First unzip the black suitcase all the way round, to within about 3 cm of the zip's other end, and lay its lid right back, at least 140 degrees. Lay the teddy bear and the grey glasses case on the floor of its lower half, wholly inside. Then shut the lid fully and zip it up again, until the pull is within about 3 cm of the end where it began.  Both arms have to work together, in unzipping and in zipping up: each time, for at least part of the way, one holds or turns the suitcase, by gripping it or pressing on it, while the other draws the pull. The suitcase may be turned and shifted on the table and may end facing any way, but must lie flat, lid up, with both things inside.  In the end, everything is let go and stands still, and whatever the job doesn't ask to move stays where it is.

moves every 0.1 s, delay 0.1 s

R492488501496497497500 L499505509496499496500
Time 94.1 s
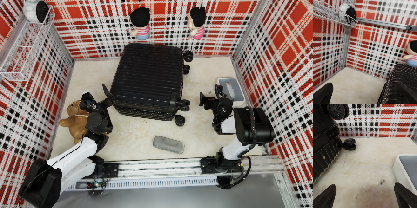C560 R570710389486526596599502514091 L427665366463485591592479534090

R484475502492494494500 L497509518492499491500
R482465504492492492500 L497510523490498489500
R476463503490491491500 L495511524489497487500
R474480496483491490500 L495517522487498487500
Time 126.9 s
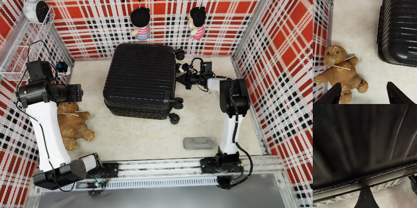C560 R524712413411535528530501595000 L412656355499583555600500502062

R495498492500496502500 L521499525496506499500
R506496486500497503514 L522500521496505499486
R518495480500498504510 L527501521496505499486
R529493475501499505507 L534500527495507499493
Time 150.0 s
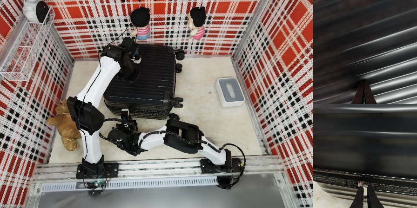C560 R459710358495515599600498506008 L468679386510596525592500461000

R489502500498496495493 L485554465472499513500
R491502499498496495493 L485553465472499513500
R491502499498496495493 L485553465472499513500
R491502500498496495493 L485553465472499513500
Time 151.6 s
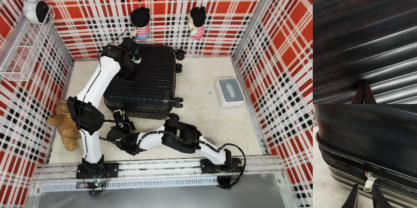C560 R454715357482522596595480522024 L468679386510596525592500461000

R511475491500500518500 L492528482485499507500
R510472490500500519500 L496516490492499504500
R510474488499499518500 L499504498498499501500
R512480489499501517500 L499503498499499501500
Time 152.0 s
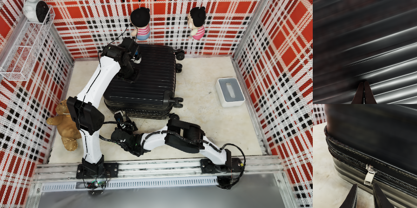C560 R454714355474525593593479532026 L468679386510596525592500461000

R524472490495508521510 L499490498501499500500
R536463492491515525510 L499478497502499500500
R547449492487520529513 L497462495506499498518
R552442492485524530508 L494456493508499497518
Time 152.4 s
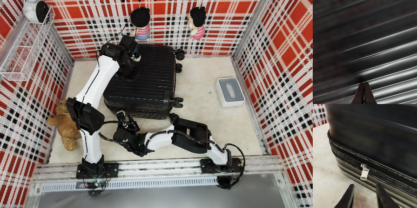C560 R457709352471529591593486534037 L469673387512595529592500461002

R550448493485524527512 L479471488505497498521
R545457495487523524508 L465479486503495499508
R544465496488521521500 L454483486502493499505
R545471498489521519506 L454484486503493498509
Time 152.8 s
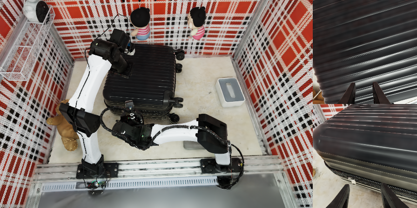C560 R466692350477539589597507522050 L462664385513592536594501465024

R546469501489522518506 L459489485502494498509
R544465502490522519500 L462491484502495497500
R546467505491523519506 L464491484503495497509
R547472506492524518506 L464491482504495497509
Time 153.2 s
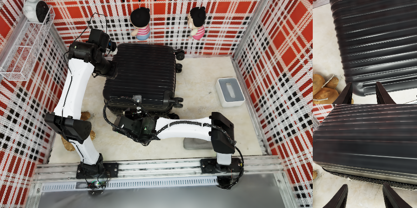C560 R474684349483551584598516511057 L446660381509591539597501475035

R547475506492524517500 L465492481504495497505
R545479506493524516505 L467493478505495497510
R545481506494524516505 L468494477505495497509
R544483506494525516500 L469496476505495498505
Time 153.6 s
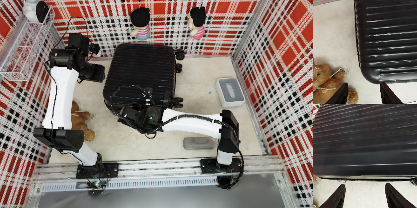C560 R483679350490561579597522496064 L432657374507590544599500485048

R543485506495525516500 L471496475506494498511
R542486506495526515500 L472499474506494498510
R541488506496526515500 L473500472506494498505
R540490506496526514507 L475502471506494499511
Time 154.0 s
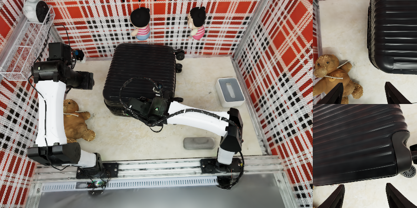C560 R492677352497570571595525480065 L421656365502588548600500495060

R539492505497526514507 L477503470507494499512
R538492505497526513500 L479505469507494500507
R540494505497529513500 L488504481505497499500
R543496506496532513500 L497502494504501499500
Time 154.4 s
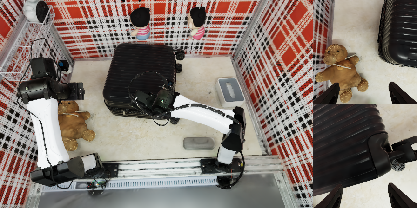C560 R500678353503578563589526463071 L411656353496585553600501507072

R545499504495534513505 L504503504502504499500
R546501503495535513505 L504505505501503498500
R544502501495535512505 L503505504
R543505500495535510500 L503505504
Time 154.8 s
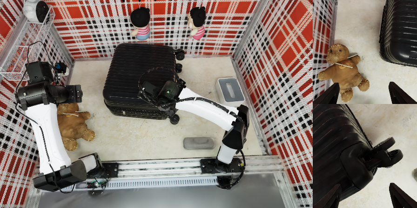C560 R510680355510586550577526442076 L411656352496583555600501506072

R536512503496532505500 L502504503
R530517505497528501500 L502502502
R524519506498524498500
R520521506499521496500
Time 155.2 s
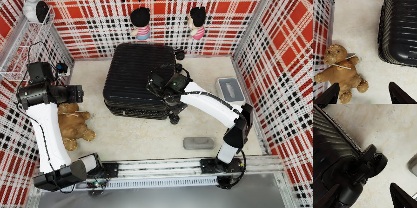C560 R517682356512591539563523426078 L411657353498583556600499505072

R518521507500518495500
R517520507501517494500
R517523508501517493500
R518525509500517492500
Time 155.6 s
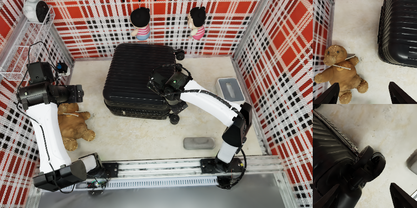C560 R518683356513593535560521423078 L411657353498583556600499505072

R519528510500518491500
R520530511499518490500
R520531511500518489500
R520531511500518489500
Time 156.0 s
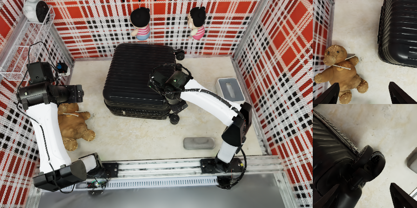C560 R518683356512593534559520422078 L411657353498583556600499505072

R520531511501517489500
R520531511501517489500
R520531511501517489500
R520531511501517489500
R520531511501517489500
R520531511501517489500
R520531511501517489500
R515523509501512492500
R510515506501506495500
R505507503501501497500
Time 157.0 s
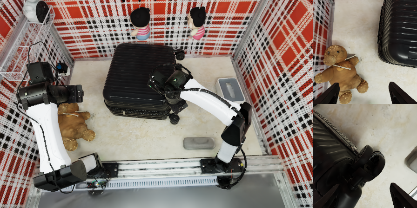C560 R518683356512594533559520422078 L411657353498583556600499505072

R500499501501497500500
R504483500504499503500
R510468500507503505500
R512466503508499504500
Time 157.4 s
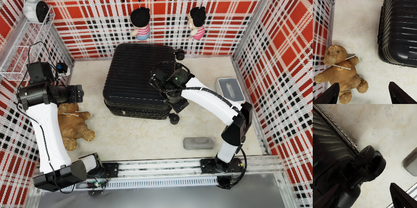C560 R517682356508595531566518427078 L411657353498583556600499505072

R518469505509494501500
R520479505507489497500
R520485508506486495500
R517489509506485494500
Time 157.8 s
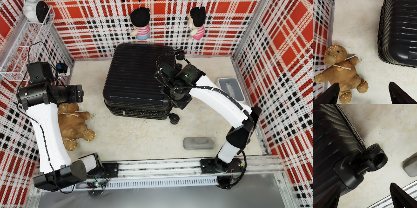C560 R518674356498594533577522441078 L411657353498583556600499505072

R514489509506484494500
R512489509507484495500
R512489509507484496500
R511488509508484496500
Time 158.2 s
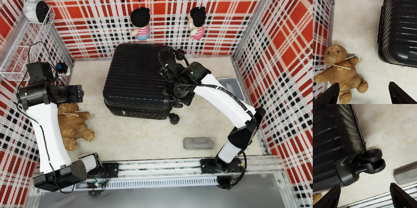C560 R520672357494595531591518464078 L411657353498583556600499505072

R510489509508484496500
R509491509508484496500
R508493509507484497500
R508494509507484497500
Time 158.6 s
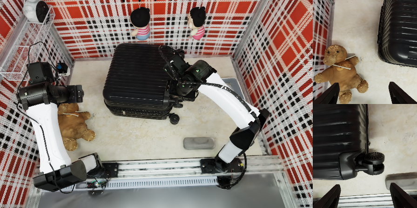C560 R520670358488595530598516491078 L411657353498583556600499505072

R507495508507484497500
R507496507507484496500
R507498506507484496500
R507500506506484496500
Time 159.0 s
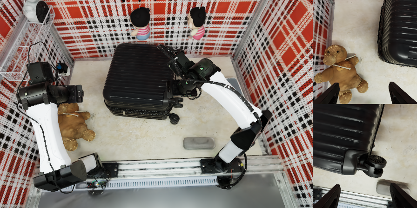C560 R520669359482594528597513519078 L411657353498583556600499505072

R507501506506485496500
R507502506506485496500
R507503506506485496500
R507504505506484496500
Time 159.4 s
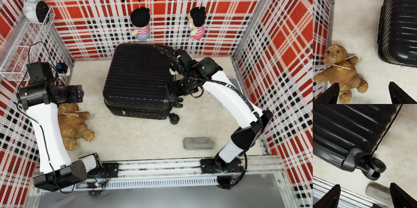C560 R520670359477594525589510545078 L411657353498583556600499505072

R507504505506484497500
R507505505505484497500
R507506504505484497500
R507507504505484496500
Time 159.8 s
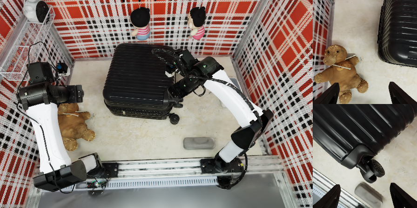C560 R521671360473594520574507567078 L411657353498583556600499505072

R508509503505484496500
R508510503505484496500
R509512503504484496500
R510512502504484495500
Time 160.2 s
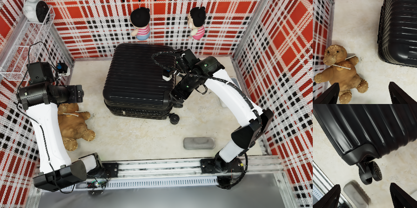C560 R521673360470594516553503585078 L411657353498583556600499505072

R510513501504484495500
R511515500503484495500
R512517500503484495500
R512518500503484495500
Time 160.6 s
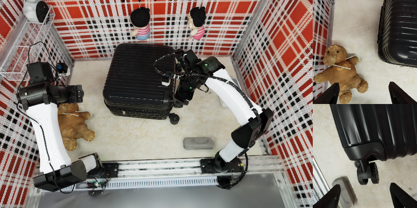C560 R523675359468594511528498596078 L411657353498583556600499505072

R512519499502484495500
R508524500502489496500
R505527502501495496500
R503528503500501496500
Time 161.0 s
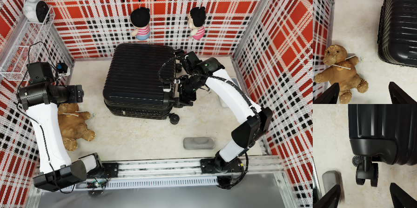C560 R524680359468595505503495600078 L411657353498583556600499505072

R501523505500506497500
R501520505500509498500
R502520505499511497500
R503519504499512497500
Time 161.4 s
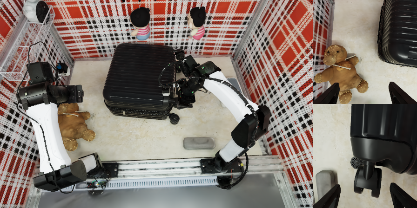C560 R523685359468595504497494600078 L411657353498583556600499505072

R503517504499512497500
R503518502498512497500
R502517502498512497500
R503516501498512497500
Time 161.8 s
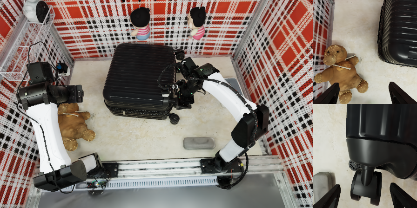C560 R523688360467594505496493600078 L411657353498583556600499505072

R503513501498512497500
R504512500497512496500
R505510500497512496500
R505510499497512496500
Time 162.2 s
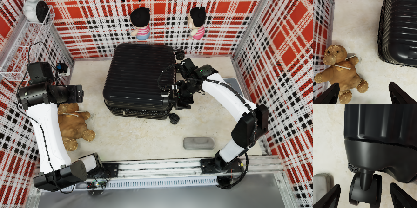C560 R522689361467594506496493600078 L411657353498583556600499505072

R506510499497513496500
R506510500497512496500
R506506501498512497500
R504502502499510498500
R502500502499508500500
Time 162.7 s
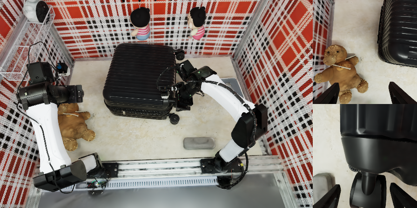C560 R523692360470595506500494600078 L411657353498583556600499505072

R501499500499506500500
R501499500499504501500
hold
hold
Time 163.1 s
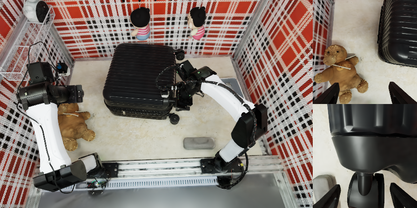C560 R523692361471596507506495600078 L411657353498583556600499505072

R500498499
R500498499
R500498499
R500498500
R500498500
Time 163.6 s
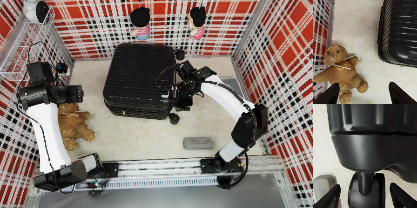C560 R524692360471596506507495600078 L411657353498583556600499505072

hold
hold
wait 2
R499499500500500500460
R499499500500500500460
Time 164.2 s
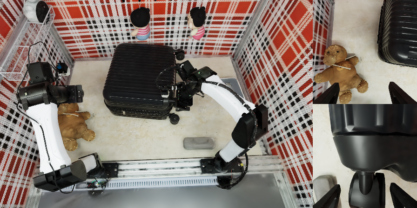C560 R523692360471595507507495600069 L411657353498583556600499505072

R499499500500500500460
R500500499499500500460
R500500499499500500460
R500500499499500500460
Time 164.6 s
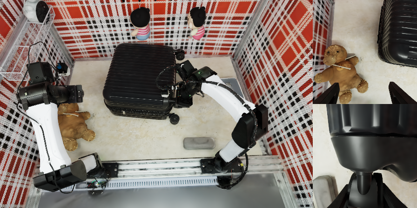C560 R523692361471595507507494600048 L411657353498583556600499505072

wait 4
R506502485495493497490
R511506471491487495490
R515509458488481493490
R521513445484476491490
R528514447485474491490
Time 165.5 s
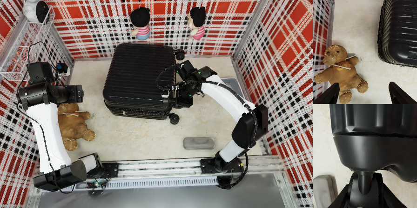C560 R523692361470595507505494600047 L411657353498583556600499505072

R535515450485472491490
R540513453485469491490
R542513455485469491490
R543514458486470490490
